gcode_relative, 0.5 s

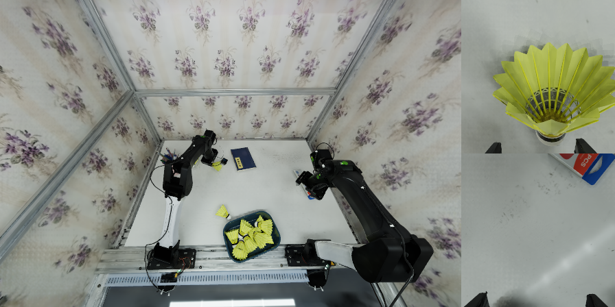R 248 -308 164, 19 0 -98, -70 -70 -13, 67. L 508 156 48, 23 -10 -97, -89 39 -25, 50. Camera -58 53 791, 65 -2 -76, -2 -100 1

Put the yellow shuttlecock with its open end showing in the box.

T1 G91 G1 X0.0 Y0.0 Z0.0 A0.0 B0.0 C0.0 S67.7
T2 G91 G1 X0.2 Y-0.1 Z-0.7 A0.0 B-0.1 C0.0 S49.8
